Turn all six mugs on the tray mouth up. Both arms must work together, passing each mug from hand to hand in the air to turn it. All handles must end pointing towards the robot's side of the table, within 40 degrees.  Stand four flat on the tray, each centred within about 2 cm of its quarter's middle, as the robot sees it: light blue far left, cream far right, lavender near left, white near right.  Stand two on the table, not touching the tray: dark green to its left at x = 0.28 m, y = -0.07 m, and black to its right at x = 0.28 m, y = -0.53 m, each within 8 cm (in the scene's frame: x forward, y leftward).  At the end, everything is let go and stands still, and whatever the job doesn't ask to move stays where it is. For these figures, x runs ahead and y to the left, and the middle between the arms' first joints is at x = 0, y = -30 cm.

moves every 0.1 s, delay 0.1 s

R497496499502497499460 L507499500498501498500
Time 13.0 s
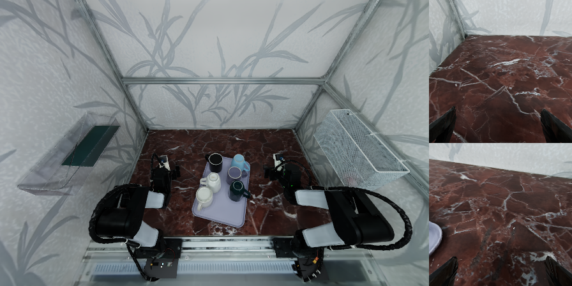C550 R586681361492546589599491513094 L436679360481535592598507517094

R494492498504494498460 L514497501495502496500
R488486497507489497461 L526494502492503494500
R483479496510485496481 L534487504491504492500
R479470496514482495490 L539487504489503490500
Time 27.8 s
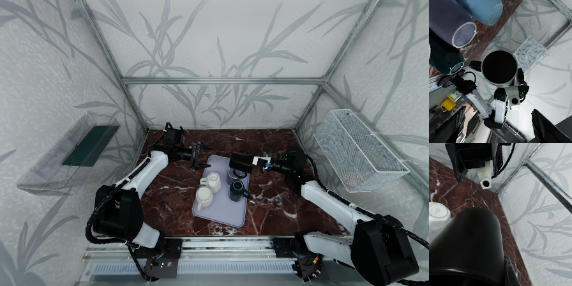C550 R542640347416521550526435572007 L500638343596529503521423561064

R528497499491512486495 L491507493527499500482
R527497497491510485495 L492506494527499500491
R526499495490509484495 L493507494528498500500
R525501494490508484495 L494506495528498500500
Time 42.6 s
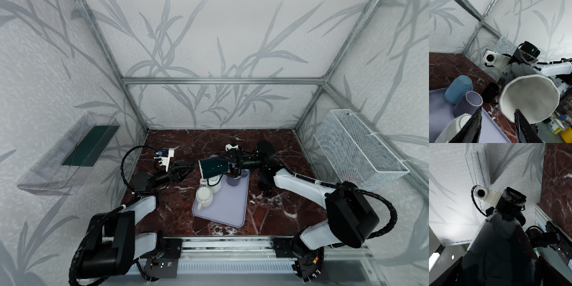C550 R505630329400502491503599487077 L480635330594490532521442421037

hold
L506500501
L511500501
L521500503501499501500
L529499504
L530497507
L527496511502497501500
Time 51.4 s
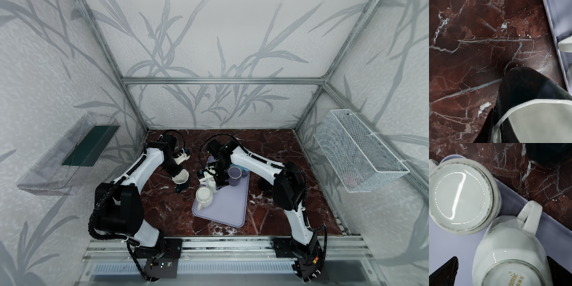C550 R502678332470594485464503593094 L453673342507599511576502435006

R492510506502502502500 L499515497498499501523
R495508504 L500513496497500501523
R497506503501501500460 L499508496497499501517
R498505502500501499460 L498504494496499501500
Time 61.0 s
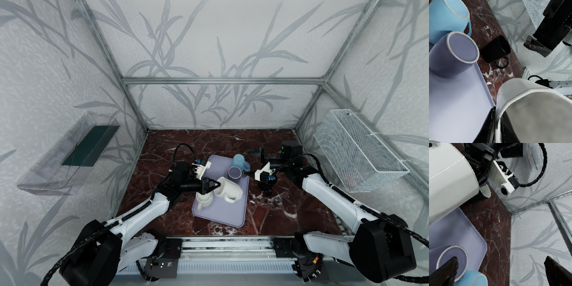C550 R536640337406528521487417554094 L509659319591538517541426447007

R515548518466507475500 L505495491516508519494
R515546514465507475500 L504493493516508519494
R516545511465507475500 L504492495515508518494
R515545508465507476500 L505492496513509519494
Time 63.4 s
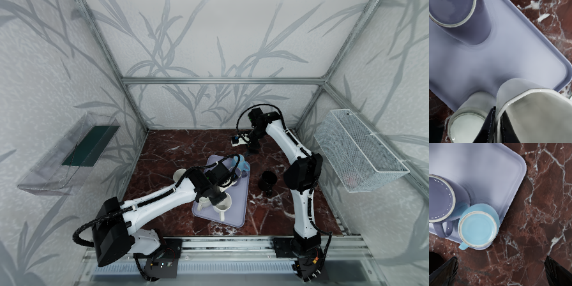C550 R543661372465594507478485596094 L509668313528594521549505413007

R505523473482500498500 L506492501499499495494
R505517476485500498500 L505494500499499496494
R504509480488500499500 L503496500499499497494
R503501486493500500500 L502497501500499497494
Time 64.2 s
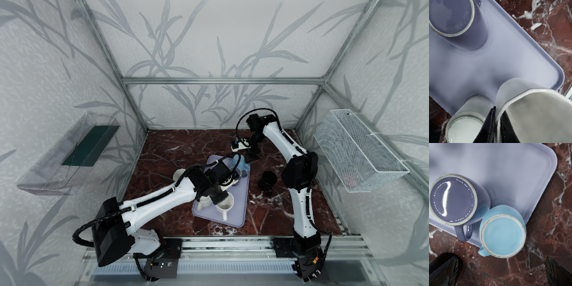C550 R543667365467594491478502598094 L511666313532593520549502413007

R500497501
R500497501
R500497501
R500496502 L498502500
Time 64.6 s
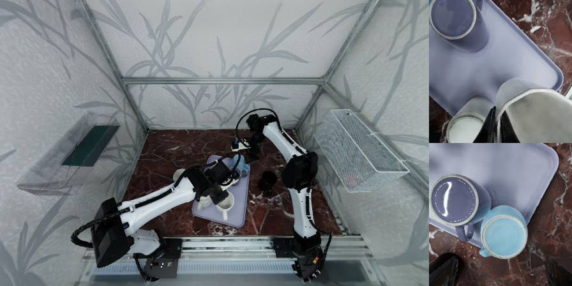C550 R543668365467594490478502598094 L511665313533592521549502413007

R500496502 L498502500
R500496502 L498502500
R500496502 L498502499
R499495502501504499500 L505501502
R499494502501509498500 L512500505
R499493502500516497500 L525500510
R500492503500521496500 L536501515
R498492503500525495500 L535506515
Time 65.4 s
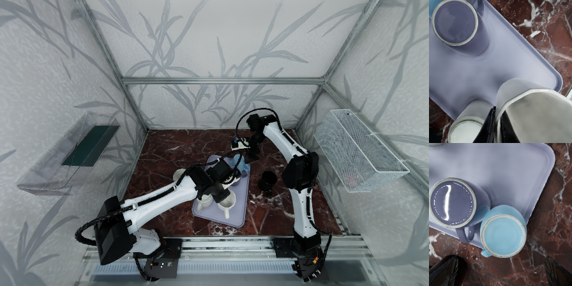C550 R544667365467594492487504599094 L514664315533592521549502413007

R497494503499527494500 L530510511
R497495502499529494500 L518515506
R497495503499530494500 L511518503
R498495502500531494500 L507515502
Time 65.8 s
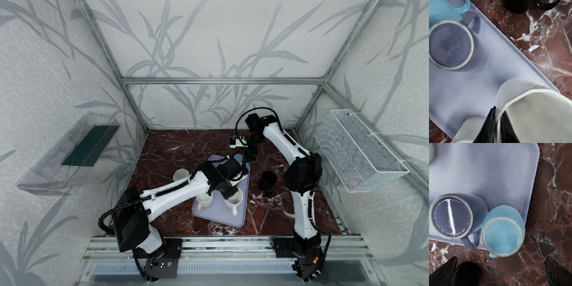C550 R542665364470595497511507599094 L522666318534592520549501413007

R497494503501531494500 L505513501
R498495503501531494500 L503513499499499504494
R497495504502531494500 L502514499499500504494
R498497504502532494500 L501518498499500504494
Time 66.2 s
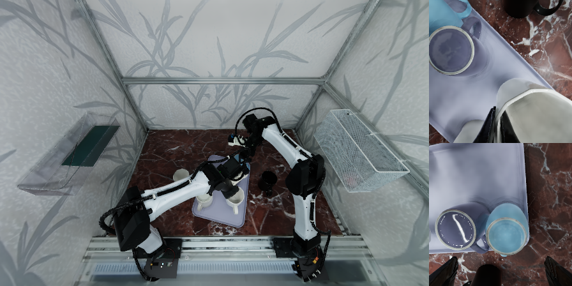C550 R541664362474597501538509592094 L523667319535591521550501413007

R498497503502532494500 L501521499499500504494
R498497503502532494500 L501524498499500504494
R499497504503532495500 L500525499500500503494
R500499505503532495500 L501523499
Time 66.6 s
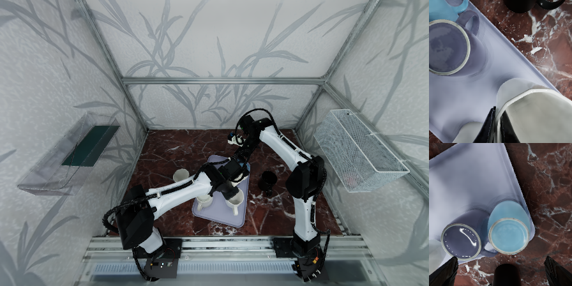C550 R539664361481598506563508578094 L523671319534592521550501413007

R501500505504532495500 L501521499
R500500507504532495500 L502516500
R500501506505532495500 L501515500
R501503508505532496500 L500515498499500503522
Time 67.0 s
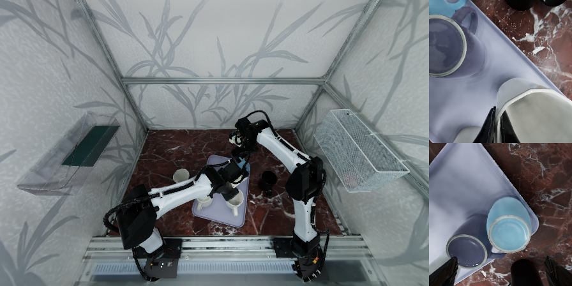C550 R538665360487599509582505557094 L524673319534591521550502413007

R502506508504531497500 L499514498499500504522
R503509510504527497500 L498510497499500504517
R502512511504523497500 L495508495498500506500
R501519512504516497500 L494501495497500506500
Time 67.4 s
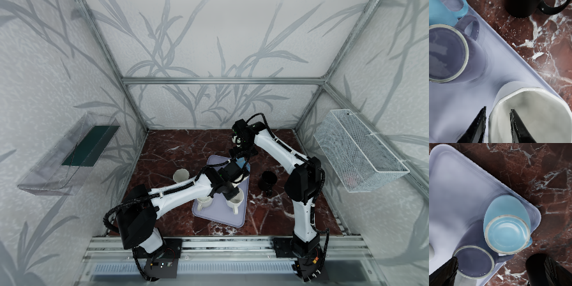C550 R538667360492599511594504533094 L525672320537590523550502414027

R500526512504510497500 L494493495497500506500
R500534514504506497500 L493485495497500506500
R499537516504504498500 L491482493497501507500
R498536517504502498500 L489482494496501503508
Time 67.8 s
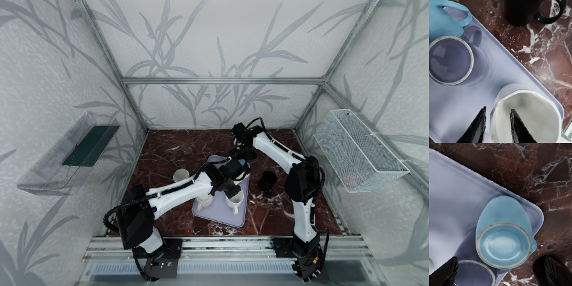C550 R538673360494599512597503524094 L527667321538589524550502414028

R498536518504502498500 L488483496496501499508
R499532516504502497500 L487484500495501491500
R500528514503502497500 L488482505495501485500
R501520512503501497500 L489484509496501480500
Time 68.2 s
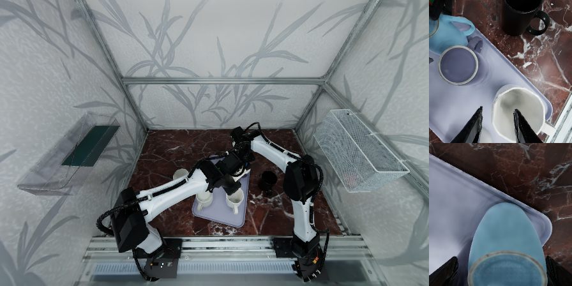C550 R537679362493599513597504523094 L527660321543587523550498414035

R502516511503501497500 L494488510496503478500
R502514509502501496460 L497490511497504477500
R503513507501501496460 L499488514498504475500
R502510507501501496460 L499487515499505474500
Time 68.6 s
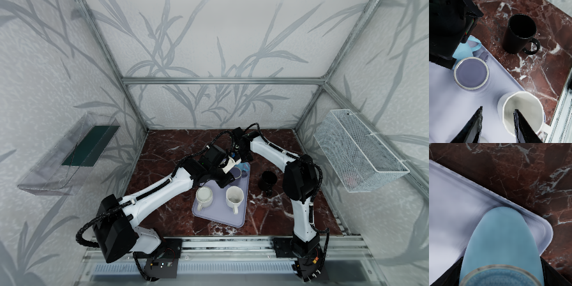C550 R537681363493599515597503523074 L522653327564574522551482416035

R503509507501501497460 L499484516499505473500
R502503507501501497460 L499483517499505472500
R502497507501501497460 L498483517499505471500
R502486507501501497490 L497482517499505471500
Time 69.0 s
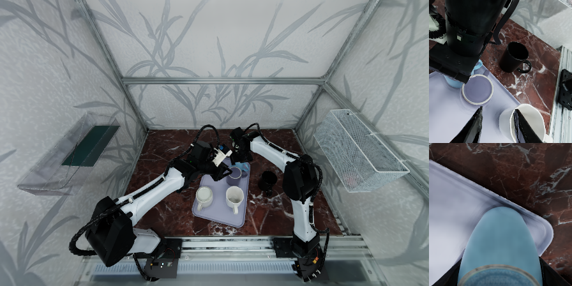C550 R537681363493599515597503523073 L520649334581554522544468416035

R501476508502501497490 L497481517500506470500
R504472511501502501490 L496481516500507471500
R507474513500503505490 L496485516499508472500
R510481515497505509490 L494488515498509474500
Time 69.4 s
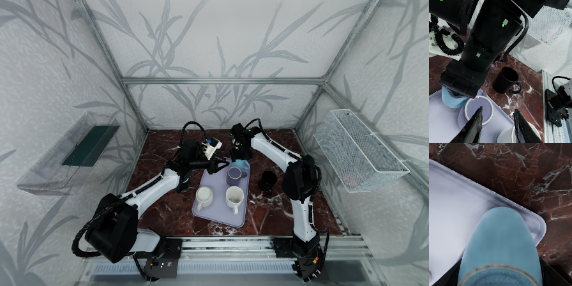C550 R537674364493599514597504523073 L517642341594527522532458415035

R514485518496506512490 L493487514498510475500
R513489520496505514490 L492487511499510478500
R510492520496504516490 L491488509500509480500
R505496517497503515490 L491491505500508485500
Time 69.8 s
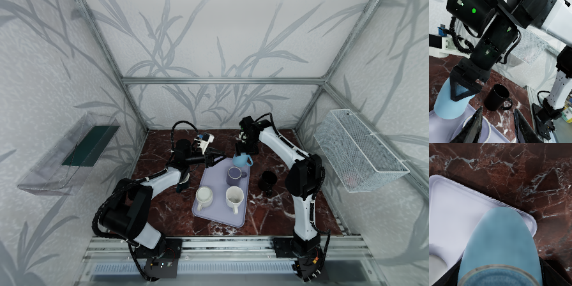C550 R543668368482598510598517514073 L515637348599503515515450414035

R502497517498502515490 L492494503499507488500
R497493512499502514490 L494499501499505493500
R494489509500502515490 L497503501498503496500
R492483504500504518490 L499506502
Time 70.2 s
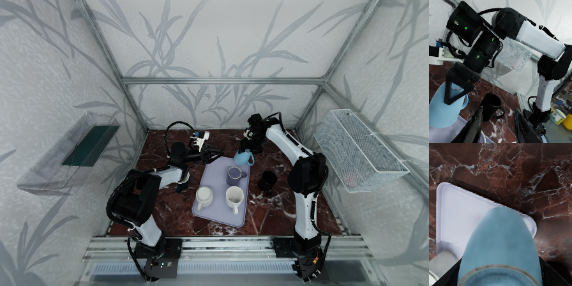C550 R546667370470595506595530508073 L513633348599490508503451413035

R492478501500506521490 L499509504497500500500
R492470497500508525490 L499513506496499501500
R491457497502510528490 L500514507495498501500
R487449496505510530490 L500513507495498501500
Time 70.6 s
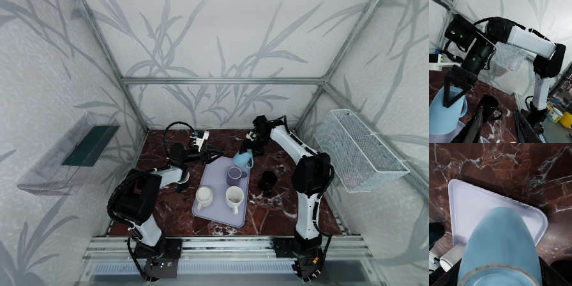C550 R546667367455589501589545498073 L513632347599489506500452412035

R484446494505510531490 L499510505496498501500
R481449491504510532490 L499506504
R480451490503510532490 L499504503
R479453488503510532490 L500504502
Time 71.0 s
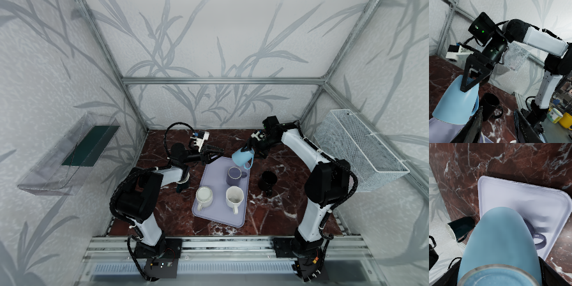C550 R544657361435576506575565486073 L513634348599490507501450413035

R479452488503509533490 L500503501
R479450489503509533490 L500503500
R479449490504508534490
R481448490503507534490
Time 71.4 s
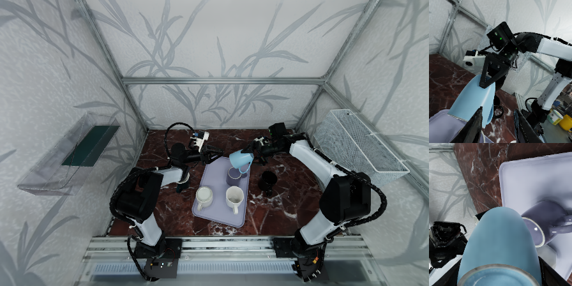C550 R541651352420559511554580473073 L513635349599490508502448415035

R482448490503505534490
R485453498505502527490
R487454499506501525490
R488455499507500523490
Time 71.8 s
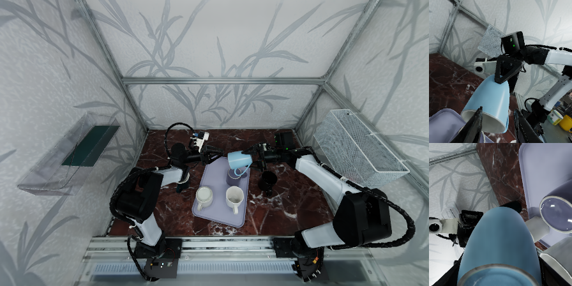C550 R537645346409539516530587462073 L513635349599490509502448415035

R490459495506499521490
R492458495507498519490
R493458497509497517490
R494461496509497515490
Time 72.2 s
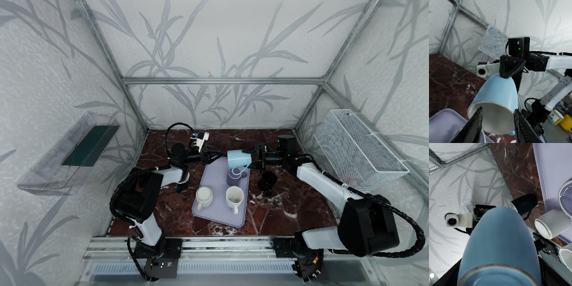C550 R536641344405525518515588456073 L513636349599490509502448415035

R495464495510497513490
R495465495510497512490
R496466494510497512490
R496467495510497511490
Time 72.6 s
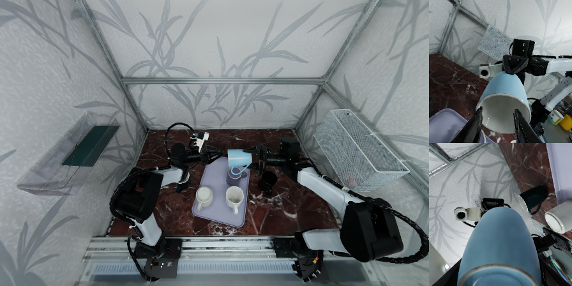C550 R535638342403517517507588452073 L513636349599490509502448415035

R496470496511497509490
R496471499512498507490
R497473500513498505490
R497476499513498504490
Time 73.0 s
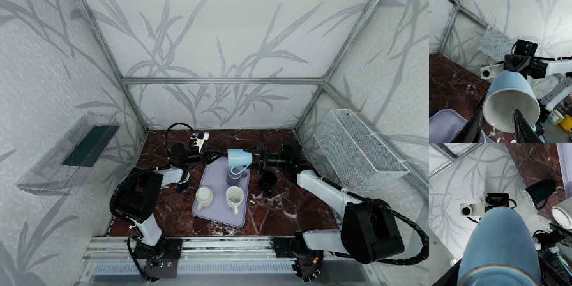C550 R535636341402512517502587450073 L513636349599490509502448415035

R497478499513498503490
R497478500513499503490
R498479500513499503490
R499483501511499503490
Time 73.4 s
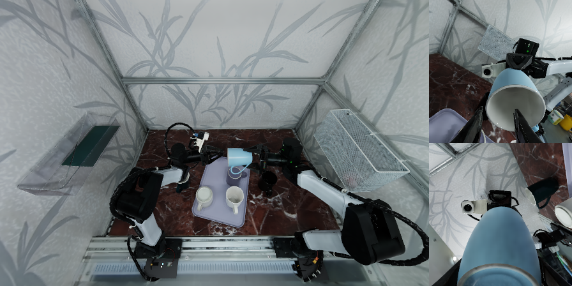C550 R535634341402510516501588453073 L513636349599490509502448415035

R499487502509500502490
R499492503506500501490
R500496503503501500490
R500497503
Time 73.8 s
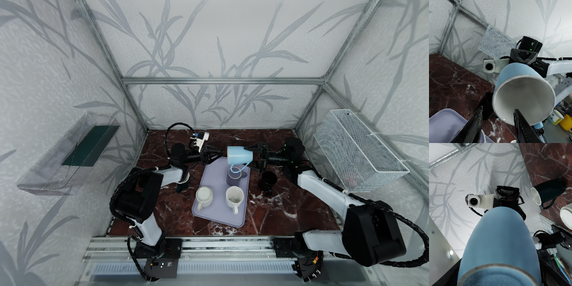C550 R534630341401507515500592460073 L513636349599490509502448415035

R500498502
R500498502
R500498502
R500499502
hold
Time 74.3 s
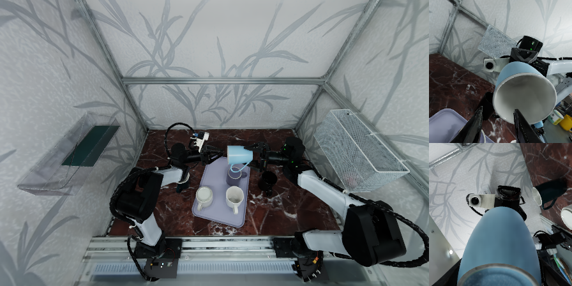C550 R534630341401506515500592461073 L513636349599490509502448415035

hold
hold
hold
hold
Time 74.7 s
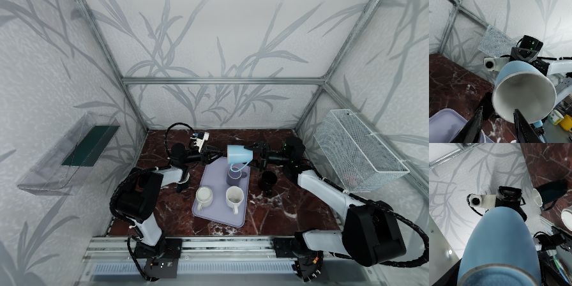C550 R534630341402507516500592462073 L513636349599490509502448415035

hold
hold
hold
hold
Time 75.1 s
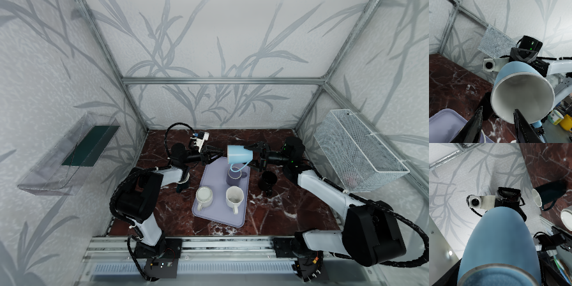C550 R534630341402507516500592461073 L513635349599490509502448414035

L504500503501501500500
L509500506
L517500508
L524501511502500500500
L528506511
L527511512497499501500
L520512513496498501500
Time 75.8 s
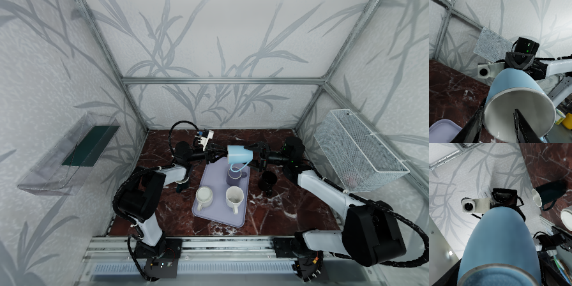C550 R534630341402507516500592461073 L519632349599489506500453412035

L516511511496498501500
L510510511497497501464
L507510511497497501464
L506508508498499501485
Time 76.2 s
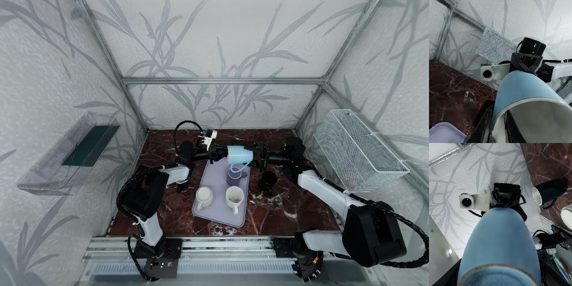C550 R534629341401507515500592461073 L522633350599489508501452412015

R500502503 L506507506495500501493
R500503503 L506507506493501501494
R500503503 L506507506492501501494
R501502503502500500522 L505507505492501501494
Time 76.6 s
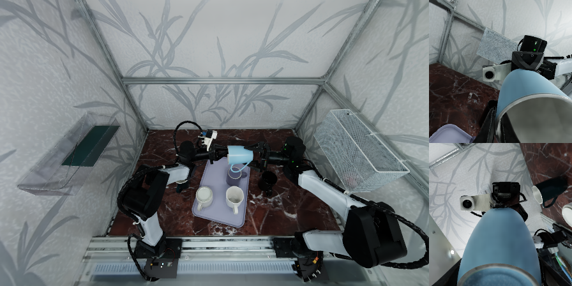C550 R534629341401507515500591459073 L522634351599489508502457410007

R501502502502500500522 L503507503491500501494
R506502500502499500519 L499506502492500501495
R511506500496499500500 L491497502
R520506499494499500500 L483495500505499499496
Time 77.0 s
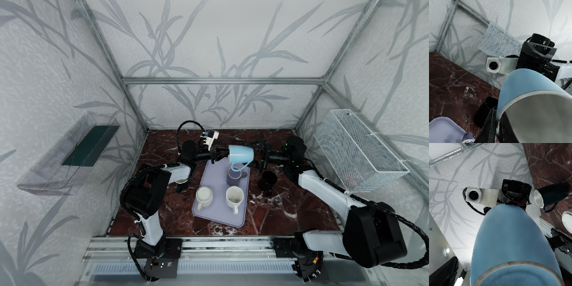C550 R535628341402506517500594466094 L523637352599492508502446416005

R527506499493499500500 L476494499507499499496
R531508494491504499500 L473497499507497501496
R530509486490507498500 L471498499507494503496
R528513476488511496500 L475498499507490506496
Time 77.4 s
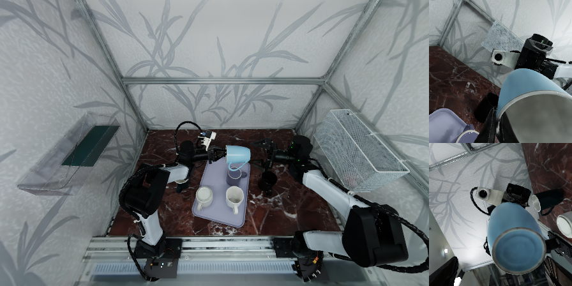C550 R542627343402506521500595470094 L519641353599494510505440421005

R526523472484516495500 L477495500508488509496
R525533474480520494500 L479495503508485513495
R524537477478522494500 L479501508507483517495
R521538481478521494460 L479509510505483520495
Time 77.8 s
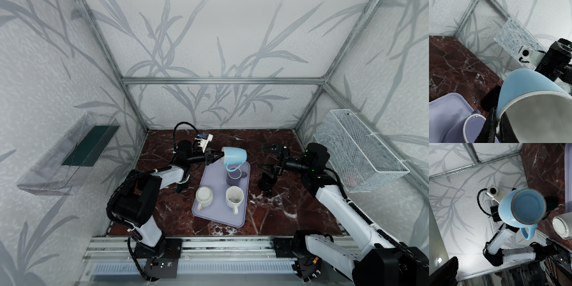C550 R550625334407510535500597474094 L515644353598506520519435426005

R519538484478519495460 L480514511504485523495
R513537491479514498461 L482513512504488525496
R509535496479509500482 L484505513505491525495
R506533499480506501490 L484497513506494525496
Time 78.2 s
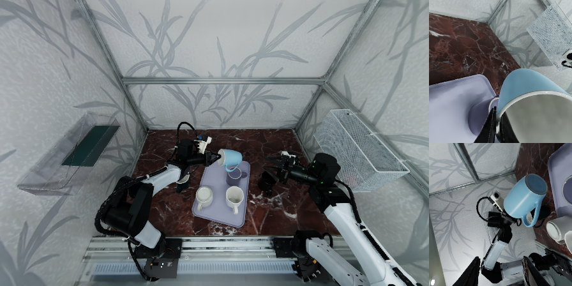C550 R554627330414515549501596471042 L510654356589532533546435439005

R504530499482504502500 L487493511506497525495
R503527498483503502500 L488492510505500525496
R503526498484502503500 L489496511503502526495
R502522498486501503500 L489502512500503526496
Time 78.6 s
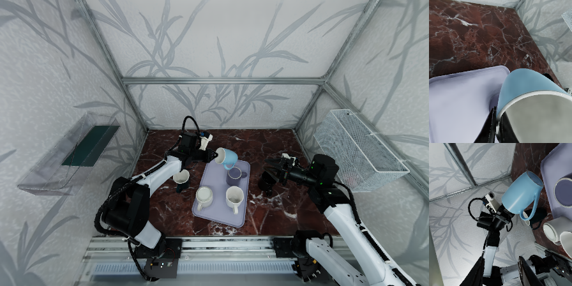C550 R555631330416519551501594466037 L506656360575556537566447447005

R502514498490501502500 L488509512498504527496
R500505498494500502500 L487510509496505526496
L487508508495506526495
R499498499 L488505507495506525496
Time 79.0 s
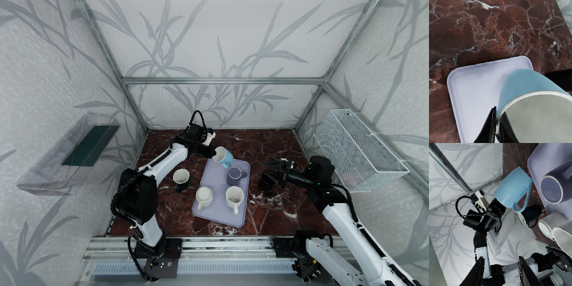C550 R556636330416523550498590456037 L504660364556577531579462452005

R499498499 L489504506494507525496
R499498499 L489507503493507525496
R499498499 L488509501492507525496
R499498499 L486513497492507526496
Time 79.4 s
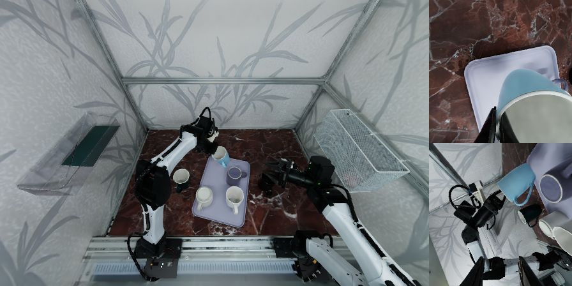C550 R555636330416523550498589455037 L502662368537590524586476455005

R500498500 L485514495492507526496
L486515494493507523496
L487515494493507520496
L488514494495506513496
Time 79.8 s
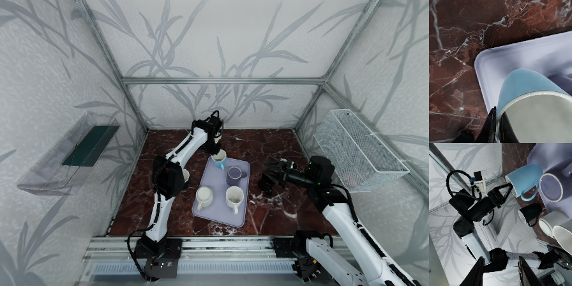C550 R555636329416523549498589455037 L501668368512598514589496455005

L489514496498506507496
L491507497499506503496
L494502499500506501496
L497492503503506499496
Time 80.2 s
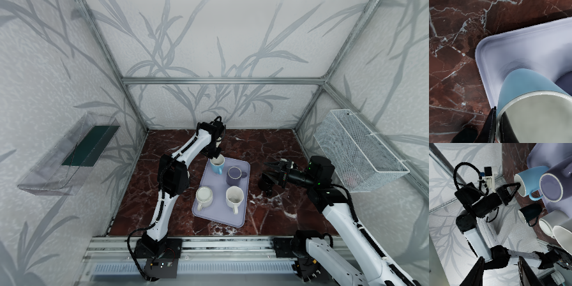C550 R555635329416523549497589455037 L499674366502600509589502454005

L498492503503506498496
L499492503502506498496
L498492502502506498496
L498496502502505498496
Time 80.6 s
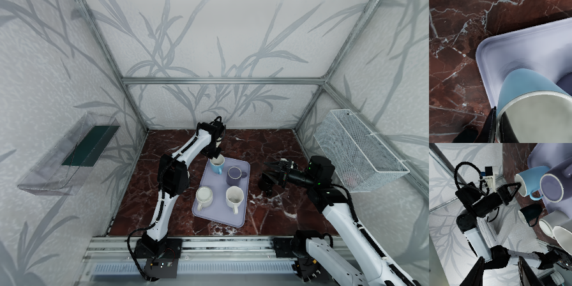C550 R555635330416522549498589455037 L499675367502600509588503453005

L499501501502504498496
L500505500502503498496
L500509501
L500512501
